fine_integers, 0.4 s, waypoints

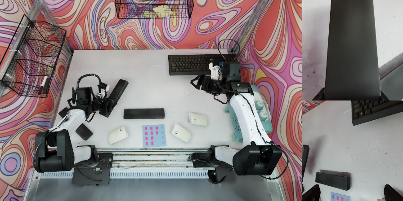R 318 -226 229, 54 46 -70, 1 -84 -54, 80. L 302 228 85, 55 -50 -67, -47 -85 26, 57. Camera -142 -2 945, 46 1 -89, 0 -100 -1
31772,-22641,22944,-24767,2005,-7350,8018,30159,22791,8457,24873,-4922,9678,5684

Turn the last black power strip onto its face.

29743,-27832,20614,-28343,1153,-6202,8006,25971,26030,6710,25821,-9194,8891,1589
